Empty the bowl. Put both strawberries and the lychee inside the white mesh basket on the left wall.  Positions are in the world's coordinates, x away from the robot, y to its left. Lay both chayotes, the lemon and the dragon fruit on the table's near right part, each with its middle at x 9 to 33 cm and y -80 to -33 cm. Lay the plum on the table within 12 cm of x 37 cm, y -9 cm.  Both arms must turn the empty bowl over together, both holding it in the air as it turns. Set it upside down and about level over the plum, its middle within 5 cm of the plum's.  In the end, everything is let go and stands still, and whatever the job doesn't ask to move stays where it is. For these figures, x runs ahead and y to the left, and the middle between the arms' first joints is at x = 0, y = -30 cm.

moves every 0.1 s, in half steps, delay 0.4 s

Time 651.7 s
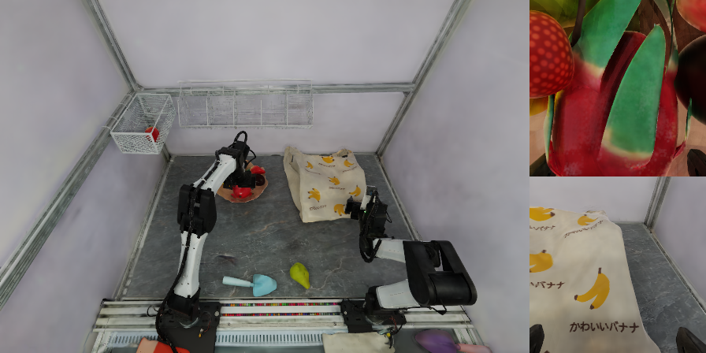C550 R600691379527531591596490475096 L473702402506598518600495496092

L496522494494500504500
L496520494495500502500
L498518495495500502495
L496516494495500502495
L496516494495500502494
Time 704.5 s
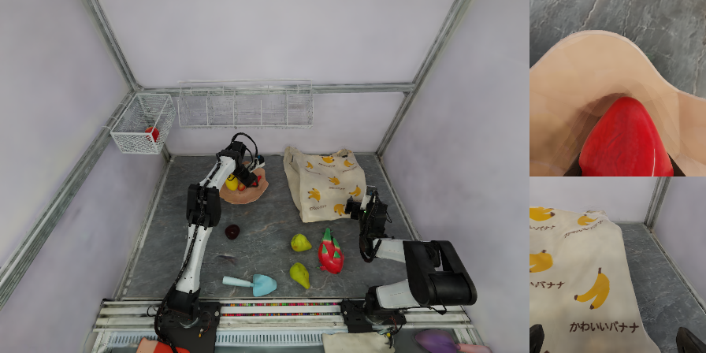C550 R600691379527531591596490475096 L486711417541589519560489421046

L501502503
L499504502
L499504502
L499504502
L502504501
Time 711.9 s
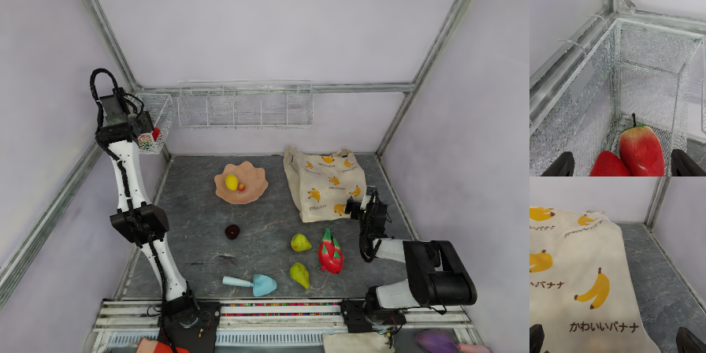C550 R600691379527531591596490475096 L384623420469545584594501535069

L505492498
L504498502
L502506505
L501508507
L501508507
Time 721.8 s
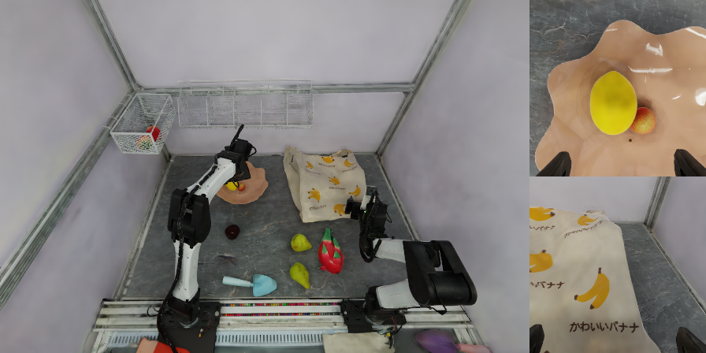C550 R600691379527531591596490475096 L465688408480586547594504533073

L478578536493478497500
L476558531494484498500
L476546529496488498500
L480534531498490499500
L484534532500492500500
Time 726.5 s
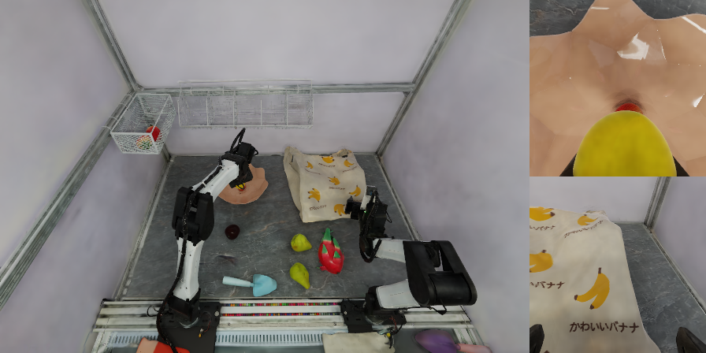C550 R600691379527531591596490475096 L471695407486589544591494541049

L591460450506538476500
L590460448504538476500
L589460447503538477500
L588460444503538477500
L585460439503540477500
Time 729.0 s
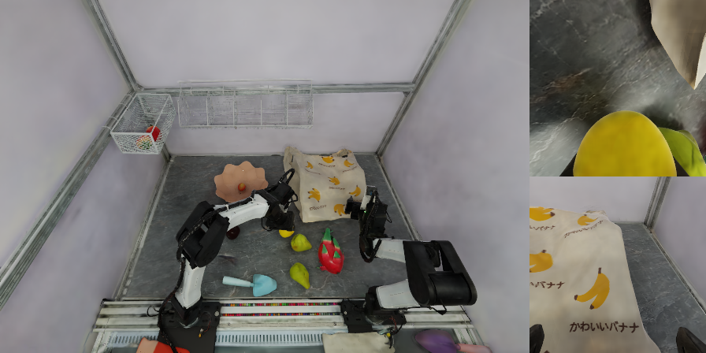C550 R600691379527531591596490475096 L522708356539592505589464473049

L529498499501510492500
L529498499501510492500
L529500499501510494500
L529498499501510492500
L529492499501508492526
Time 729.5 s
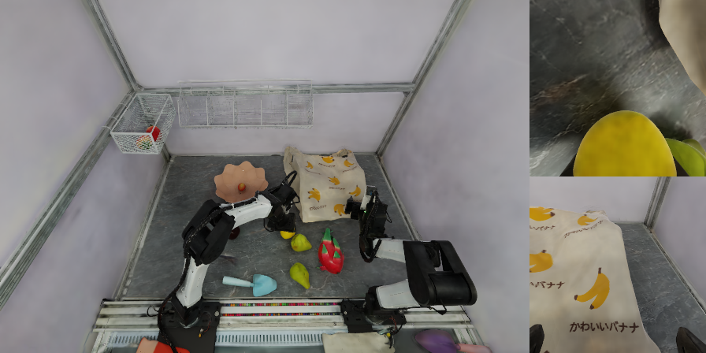C550 R600691379527531591596490475096 L523712356537593503589465472049

L525488498501508492526
L524486500502508490515
L525488498501508492500
L523488497501508492500
L520488498501508492500
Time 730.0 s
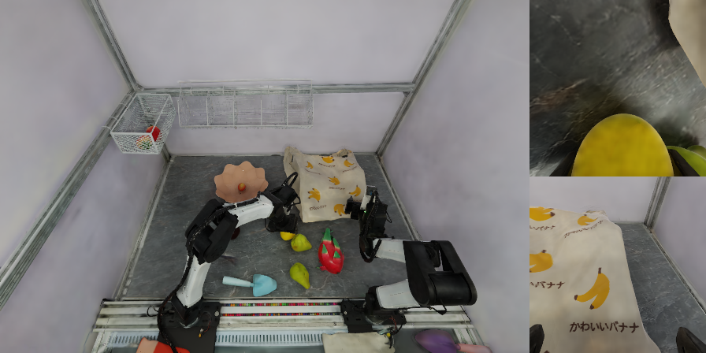C550 R600691379527531591596490475096 L524714356536593502590465472067

L514492497501506494500
L507496499
L504498502
hold
hold
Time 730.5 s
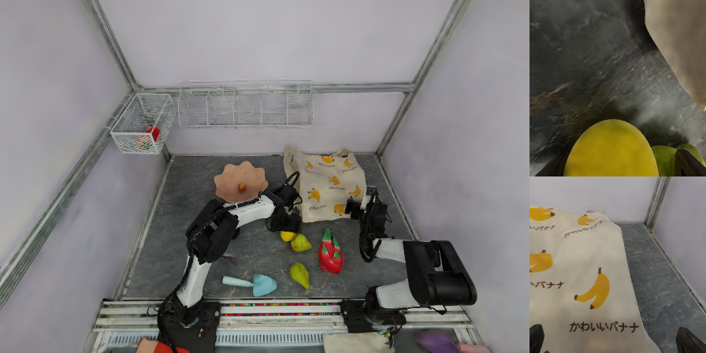C550 R600691379527531591596490475096 L527713355539592501588463469074

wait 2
L493470501504498495500
L487440501510496491500
L477398507517494486500
L467360512524494480500
L458376536523492486500
L445416557519488497500
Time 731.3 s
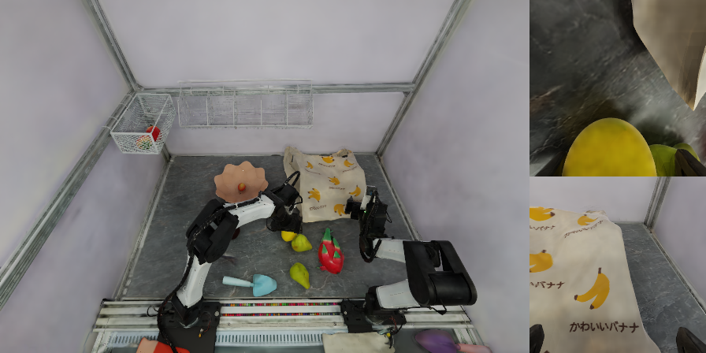C550 R600691379527531591596490475096 L527712355541591501587462468074

L437462571511488509500
L451484548507490514500
L450494550506492516495
L446504555505492519495
L437508569504490521500
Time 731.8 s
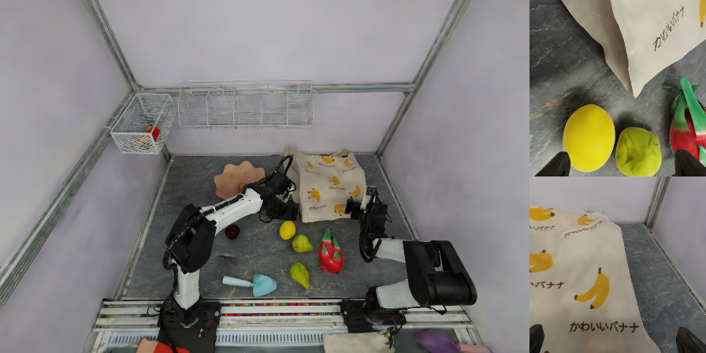C550 R600691379527531591596490475096 L524692362550586514584457466074

L442506558503490519500
L436504553502492520500
L435504550502492520500
L427502562503492523500
L436504546502492520500
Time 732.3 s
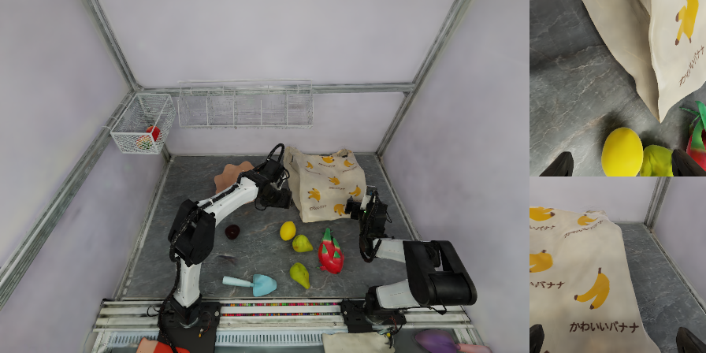C550 R600691379527531591596490475096 L517690374544587521587463468070

L429506543502492520495
L425506542499492522495
L419506552500492524495
L429506543500492520500
L423508536499492522500
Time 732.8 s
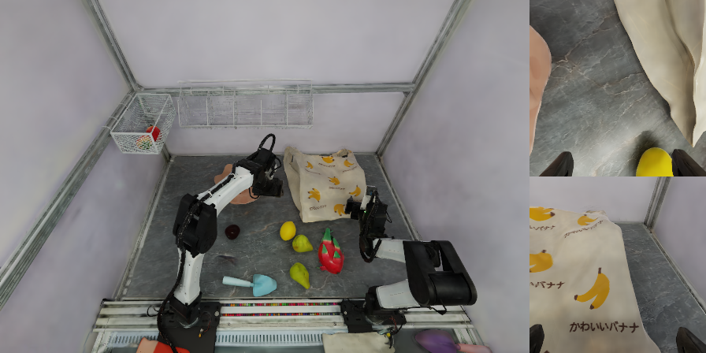C550 R600691379527531591596490475096 L507689387535590525592472472068

L418508532497492523500
L412504542499492523500
L423506532498492519500
L419508526496492520495
L422508518493494521495
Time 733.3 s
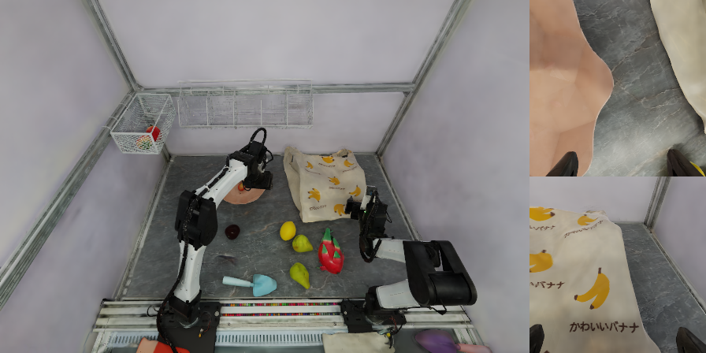C550 R600691379527531591596490475096 L497689396527592528594480474063

L425506522496494520500
L425508517494494519500
L435508509495494517500
L446508505494496515500
L452508501494496515500
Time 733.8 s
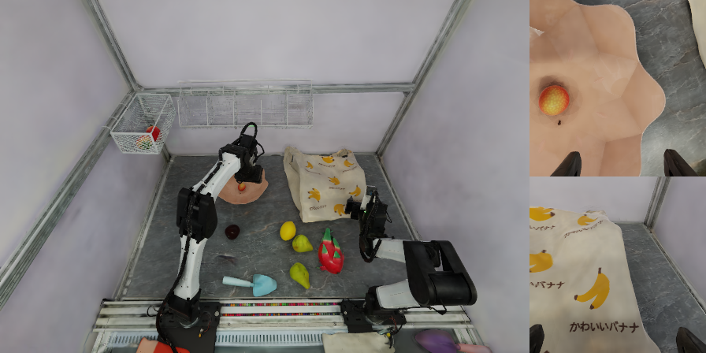C550 R600691379527531591596490475096 L485689405519594530597487477059

L456506501494496513500
L456506501495496511500
L457506499495494511500
L458506501495494511500
L460506502495494511500
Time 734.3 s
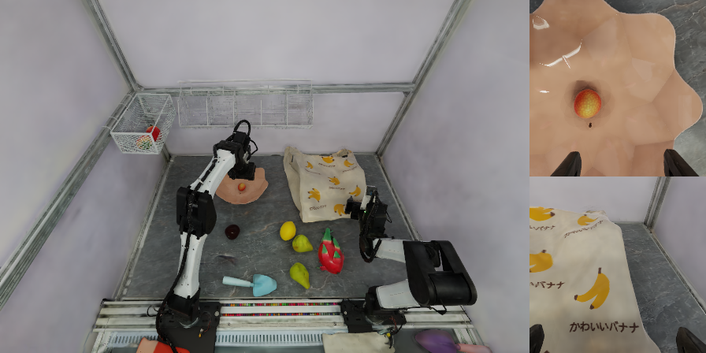C550 R600691379527531591596490475096 L478689408514595529597492479059

L463506499495496511500
L467506495496496509500
L473504492496496509500
L476504494497496507500
L476504494495496507500
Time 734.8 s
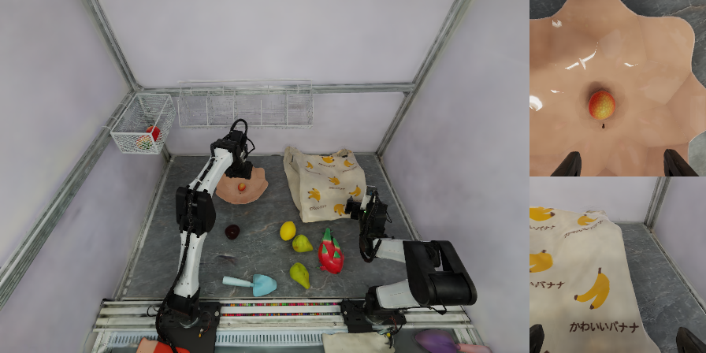C550 R600691379527531591596490475096 L475690409512595529598494479059

L477504492495496507500
L481504494495496507500
L486502496498496506500
L494502498
hold
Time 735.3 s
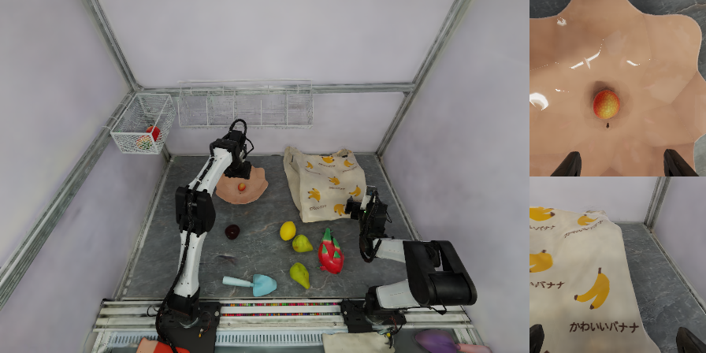C550 R600691379527531591596490475096 L473690409511595528598495479059

hold
hold
hold
L500512504
L498526510496498500500
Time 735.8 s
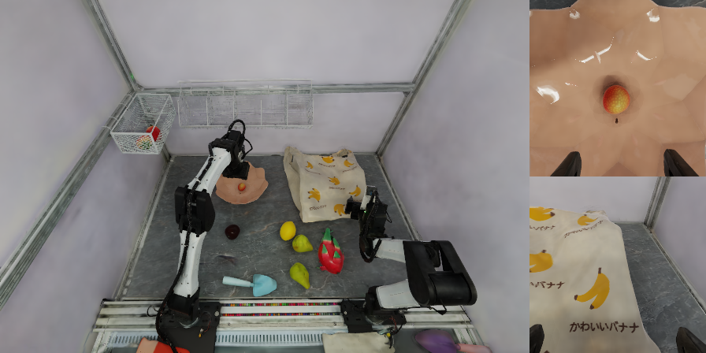C550 R600691379527531591596490475096 L471690408507596527598498481059

L498550519493498501500
L497572527490498502500
L495578522488498502500
L495568515490498502500
L499550513493498501500
L502534512
L502526512498500499500
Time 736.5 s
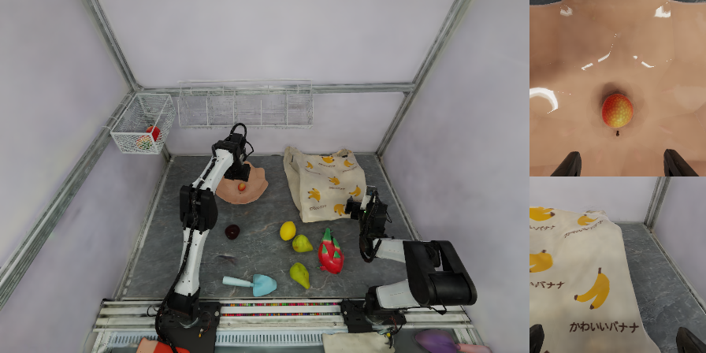C550 R600691379527531591596490475096 L471700411506597522598498481059

L500522509
L502524510498500499500
L501520507
L500516509
L501514507
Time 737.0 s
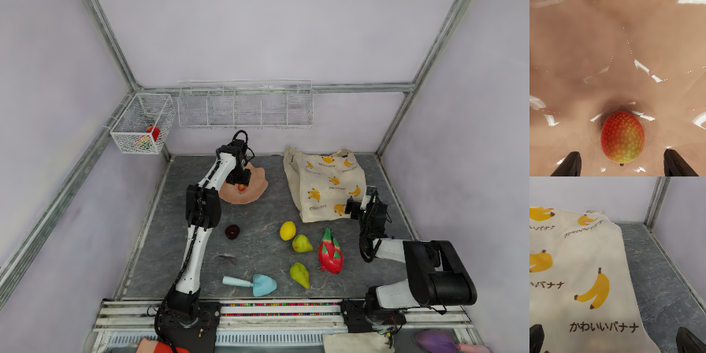C550 R600691379527531591596490475096 L471709413505598518598499482059

L500514509500500500500
L500514509
L501514507
L499508502
L501502503501500498495
